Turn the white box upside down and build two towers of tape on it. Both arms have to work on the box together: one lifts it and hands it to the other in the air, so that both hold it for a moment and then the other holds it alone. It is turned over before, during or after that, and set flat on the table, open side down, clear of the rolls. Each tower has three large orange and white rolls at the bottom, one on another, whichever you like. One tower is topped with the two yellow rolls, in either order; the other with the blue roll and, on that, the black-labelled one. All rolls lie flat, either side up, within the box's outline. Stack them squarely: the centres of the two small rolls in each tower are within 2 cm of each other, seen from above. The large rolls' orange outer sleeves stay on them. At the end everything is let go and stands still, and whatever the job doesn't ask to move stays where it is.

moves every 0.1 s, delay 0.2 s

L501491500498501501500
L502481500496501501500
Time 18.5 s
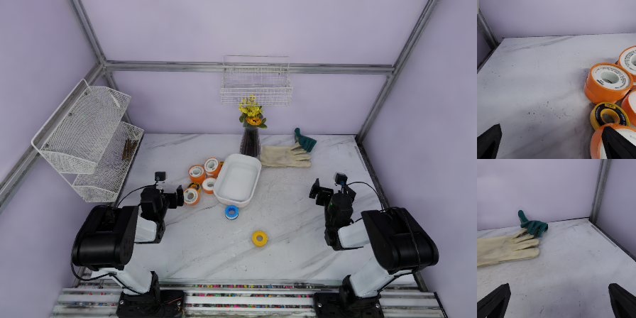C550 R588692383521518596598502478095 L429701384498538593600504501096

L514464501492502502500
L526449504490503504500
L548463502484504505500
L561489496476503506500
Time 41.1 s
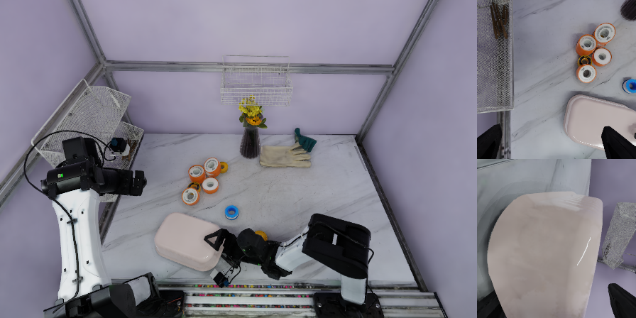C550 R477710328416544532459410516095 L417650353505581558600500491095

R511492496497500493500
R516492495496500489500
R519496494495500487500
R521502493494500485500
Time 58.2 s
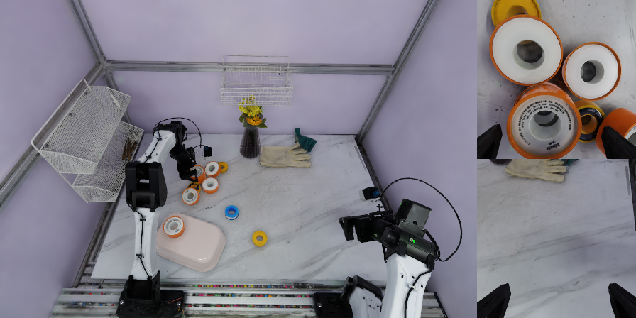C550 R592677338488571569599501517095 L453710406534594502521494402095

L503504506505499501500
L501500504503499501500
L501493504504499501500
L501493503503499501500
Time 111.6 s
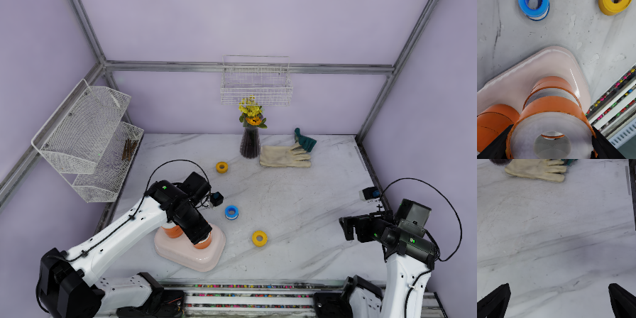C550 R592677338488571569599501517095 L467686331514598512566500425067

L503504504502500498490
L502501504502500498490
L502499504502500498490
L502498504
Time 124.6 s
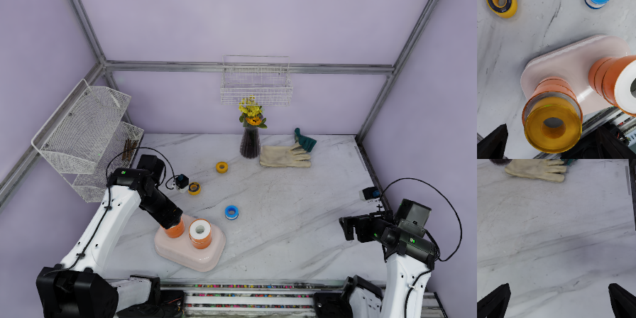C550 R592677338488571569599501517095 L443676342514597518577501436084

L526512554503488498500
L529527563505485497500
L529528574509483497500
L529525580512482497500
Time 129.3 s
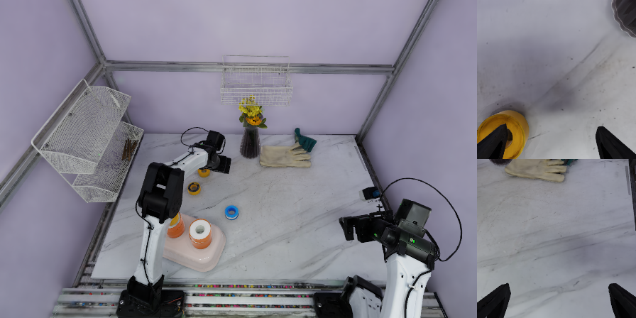C550 R592677338488571569599501517095 L475714418508588547598501481084

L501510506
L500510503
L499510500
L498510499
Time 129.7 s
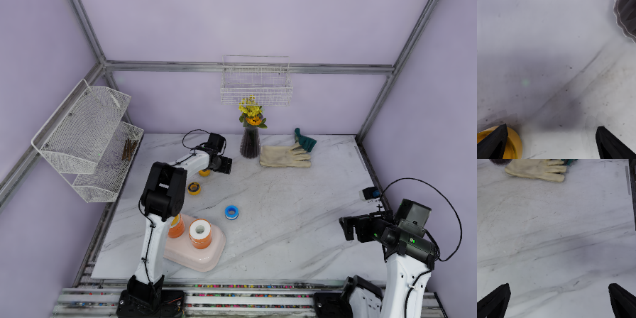C550 R592677338488571569599501517095 L476715421509586550598500481084

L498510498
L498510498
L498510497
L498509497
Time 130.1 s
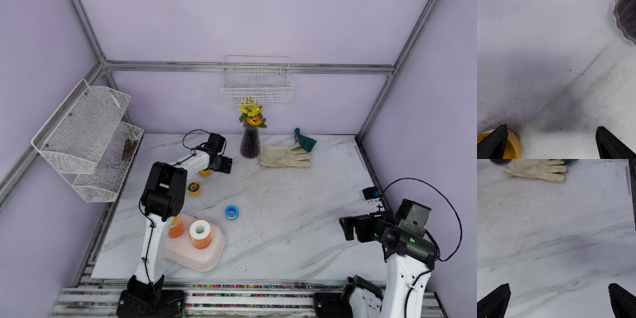C550 R592677338488571569599501517095 L476716421510586551598500481084

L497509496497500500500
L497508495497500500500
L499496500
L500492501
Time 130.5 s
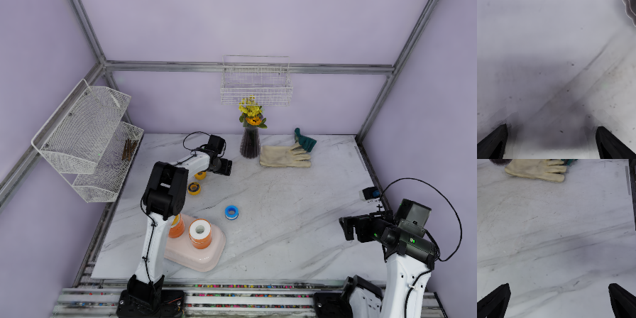C550 R592677338488571569599501517095 L475720420510588547598500480084

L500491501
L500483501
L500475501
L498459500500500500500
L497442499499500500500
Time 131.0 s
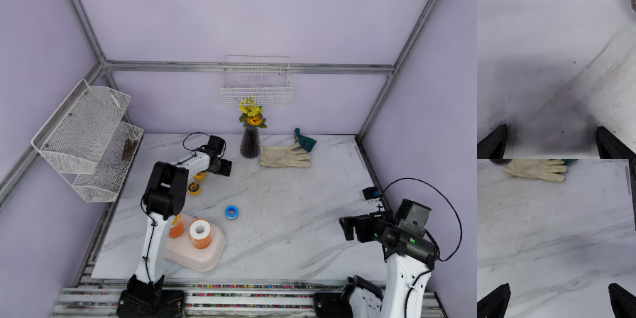C550 R592677338488571569599501517095 L475720420510588546598500480084

L485437496496500501500
L474439490493500502500
L460456480488500503500
L453470474486501504500
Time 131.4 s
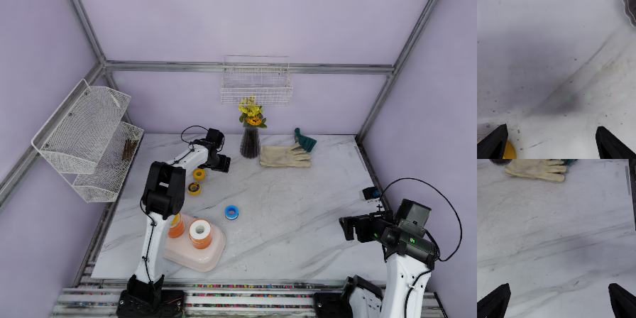C550 R592677338488571569599501517095 L472711418508592538598499481084

L459478474487502503500
L469480478490503503500
L487478488496504501500
L498478497501504501500
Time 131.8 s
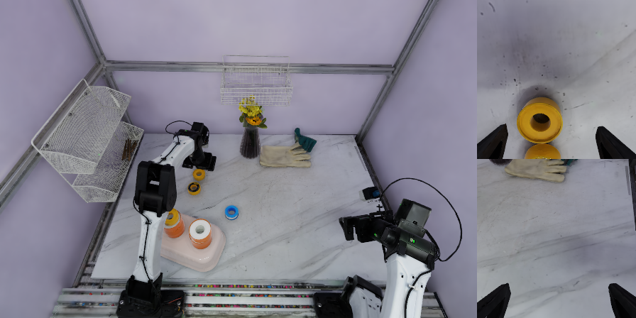C550 R592677338488571569599501517095 L455710411504598520599500484084

L505480501504504500500
L506480505505503500500
L506479507506502500500
L506479507506502500500
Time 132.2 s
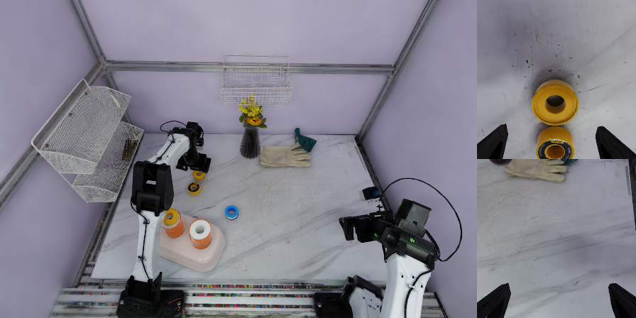C550 R592677338488571569599501517095 L453709409503599516598499482084

L505481507506502500500
L504484505505501500500
L501485504505501500500
L500486505505500500500
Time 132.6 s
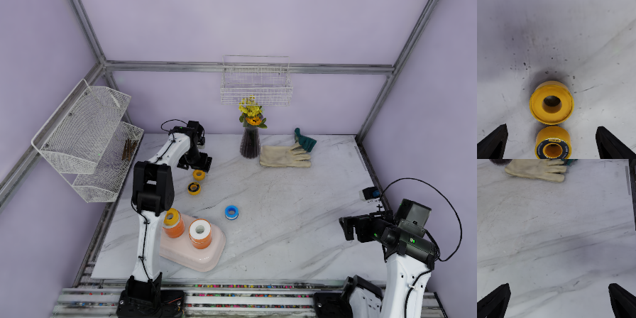C550 R592677338488571569599501517095 L454708409504599517598500481084

L499487504504500500500
L499492503
L499498501
L499502500
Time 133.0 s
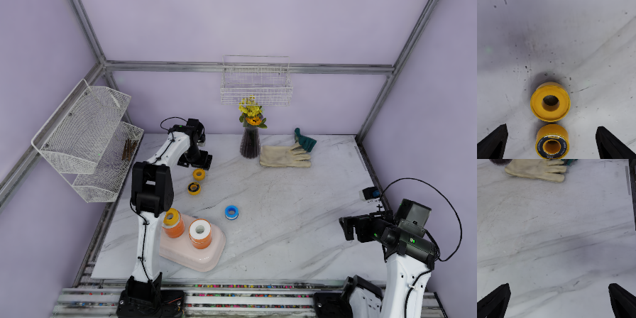C550 R592677338488571569599501517095 L455704410504598521598500480084

L499502500
L499502500
L499502500
L499502500
L499502500
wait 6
L498514501
L497525502498500500500
L498537502
L499545501496500501500
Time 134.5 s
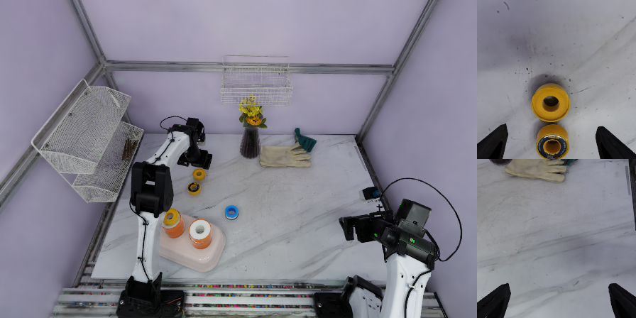C550 R592677338488571569599501517095 L455704411505597522598500480084

L499549499496500501500
L498547499495499501500
L498536497496499501500
L498525499
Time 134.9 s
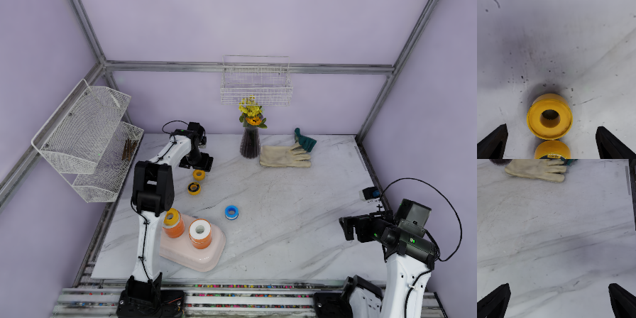C550 R592677338488571569599501517095 L455713412505598522598500479084

L498519497
L498518495497499501500
L497518494496499501500
L497519493495499501500
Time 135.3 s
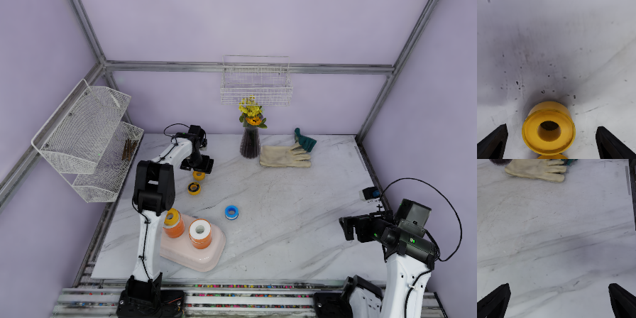C550 R592677338488571569599501517095 L455715413505597523598500479084

L498516494496500501500
L498513495497500500500
L498508496
L499502500
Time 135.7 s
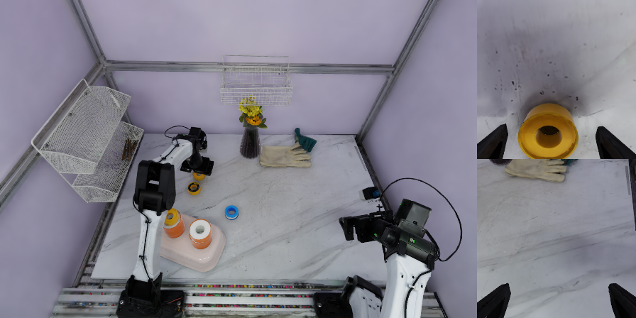C550 R592677338488571569599501517095 L455718411504598520598500479084

hold
hold
hold
L501498501
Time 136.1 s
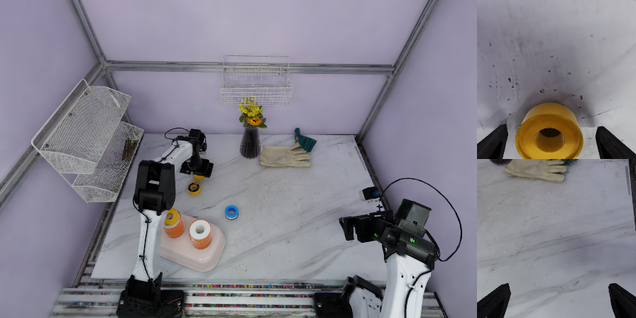C550 R592677338488571569599501517095 L454719411504598519598500480084

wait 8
L500499501500500500460
L500499501500500500460
L500499500500500500479
L500501499499500500490
L500501498499500500490
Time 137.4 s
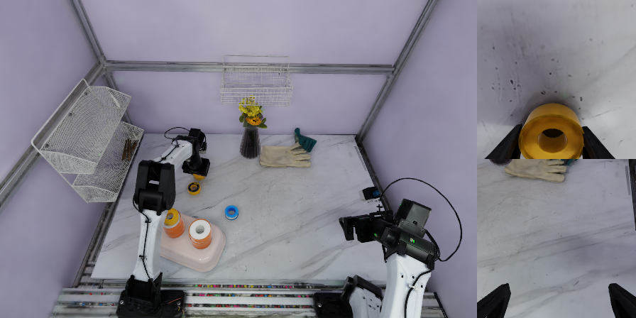C550 R592677338488571569599501517095 L455718412504598520598500480054

L500501498499500500490
L500491498
L500482499
L500461498
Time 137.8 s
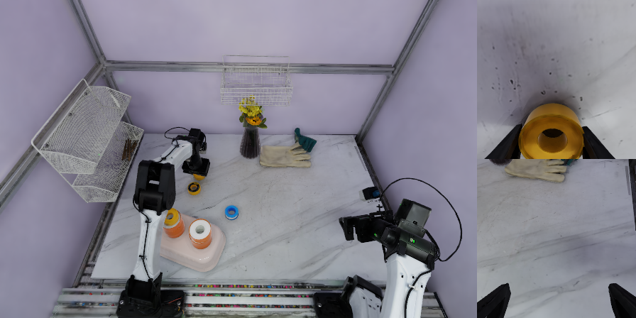C550 R592677338488571569599501517095 L454719411504598519598500480054

L500444496
L498431483
L496423469
L493425448
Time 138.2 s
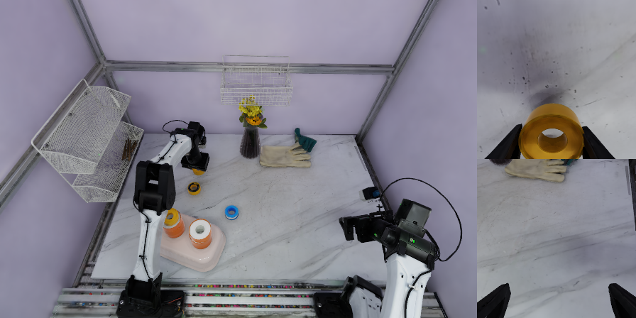C550 R592677338488571569599501517095 L455706413504598521598500480054

L492424436
L491435425
L490450420
L490465419
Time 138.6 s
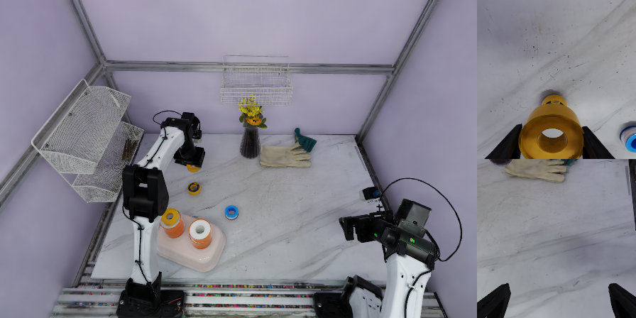C550 R592677338488571569599501517095 L452687397504598519598500480054

L490472421
L491473422
L491473422
L491474423
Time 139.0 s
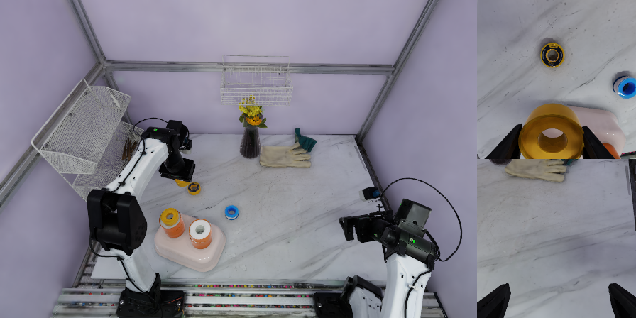C550 R592677338488571569599501517095 L447678371504598518598500479054

L490477424
L492484437
L494490448
L498496467
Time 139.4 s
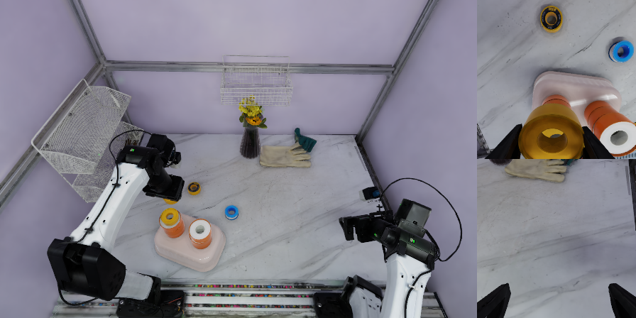C550 R592677338488571569599501517095 L443669349504597522598500479054

L500501480
L500502489
L500502492
L500502493
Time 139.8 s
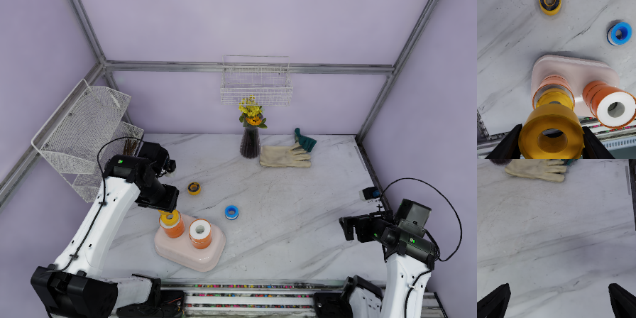C550 R592677338488571569599501517095 L443667342504598520598500479054

L500502493
L501500494
L501498497
L500498499
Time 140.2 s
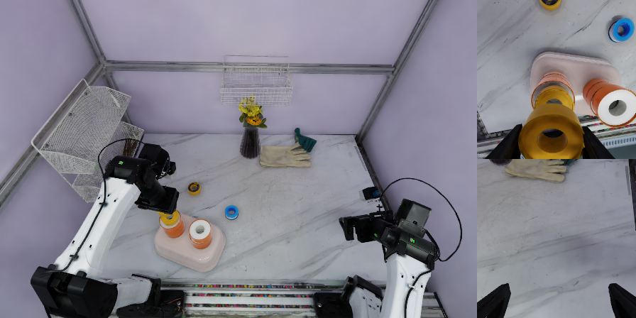C550 R592677338488571569599501517095 L443668341504598519598500480054

hold
hold
hold
L500509501
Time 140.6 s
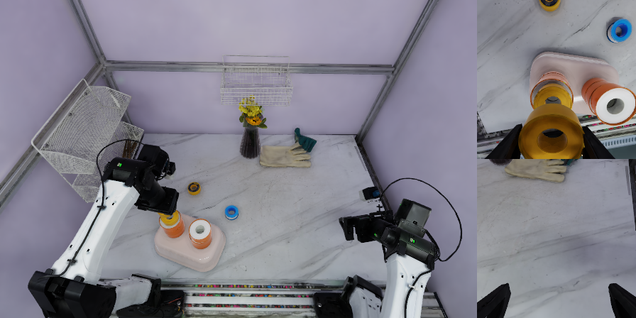C550 R592677338488571569599501517095 L443667341505598520598500480054

L500515501
L500517502
L500509506
L501506508504500500490
L501505507504500500490
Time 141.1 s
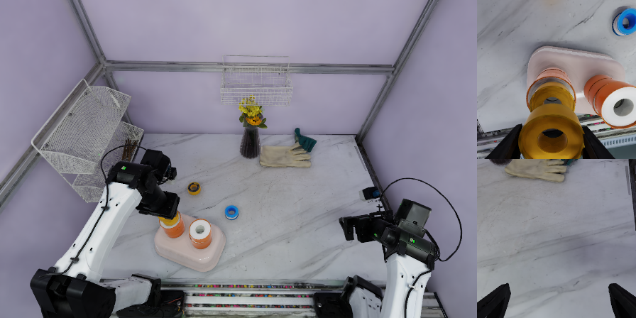C550 R592677338488571569599501517095 L443673339504599516598500480054

L500507505
L500507505
L500506506
L500506506
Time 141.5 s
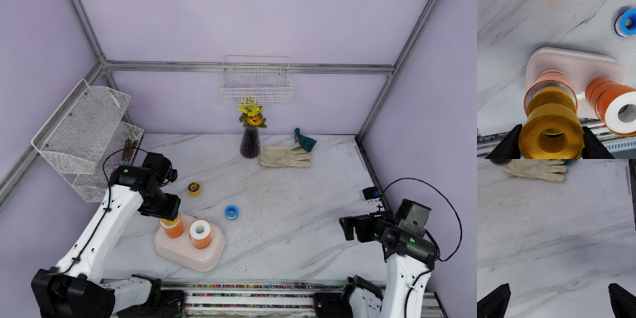C550 R592677338488571569599501517095 L443676339504598517598500480054

L500504506
L500501505
L500499505
L500499504
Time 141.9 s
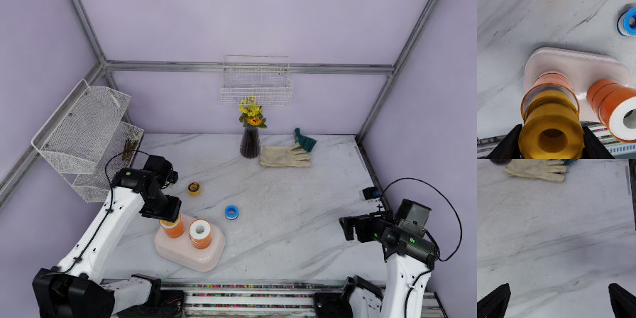C550 R592677338488571569599501517095 L443678340504598518598500480054

L499499504
L499499504
L499499503
L499499502
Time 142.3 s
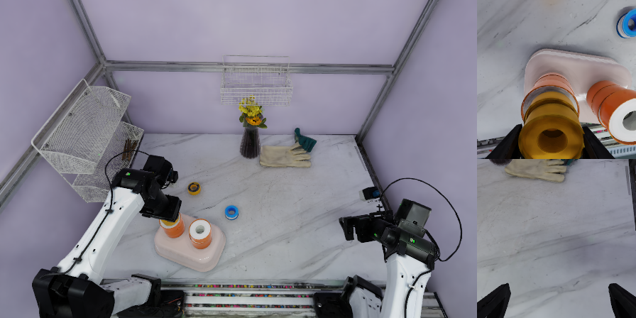C550 R592677338488571569599501517095 L443678340504598519598500480054

hold
hold
hold
L500500500500500500531
